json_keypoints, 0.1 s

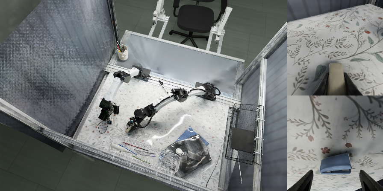R 411 -390 37, -24 -8 -97, 27 -96 2, 80. L 512 -206 15, 77 -45 -46, -50 -87 1, 22. Camera 866 33 1448, -43 -14 -89, -32 95 0
{"right": {"points": [440.4, -379.7, 153.0, 397.6, -341.7, 36.3, 425.0, -438.2, 37.9]}, "left": {"points": [420.4, -152.4, 70.5, 501.9, -224.2, 15.2, 522.9, -187.6, 14.8]}}

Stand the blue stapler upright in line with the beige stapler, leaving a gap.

{"right": {"points": [441.4, -379.7, 132.7, 394.0, -343.7, 18.0, 420.2, -435.9, 18.3]}, "left": {"points": [420.5, -152.4, 70.7, 503.1, -222.1, 15.3, 521.7, -189.8, 14.9]}}
